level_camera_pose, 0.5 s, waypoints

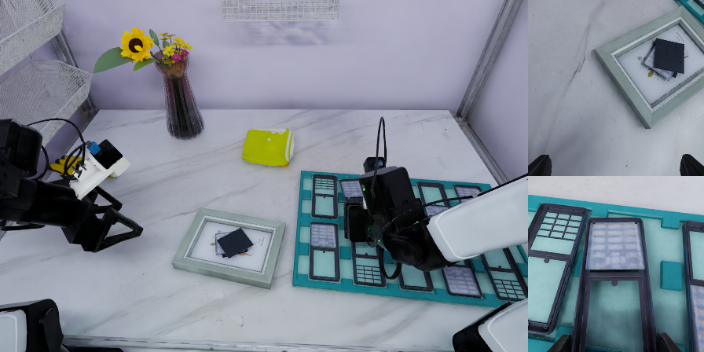R 190 521 440, 0 64 77, 100 -1 2, 53. L -250 433 368, 57 72 39, 66 -12 -74, 85. Camera 558, -2 68 73, 100 2 0
R548630360500564577600499502053 L437608342557572539566488426085

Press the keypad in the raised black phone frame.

R549629364510559580599501487040 L438608342558572539566488425085
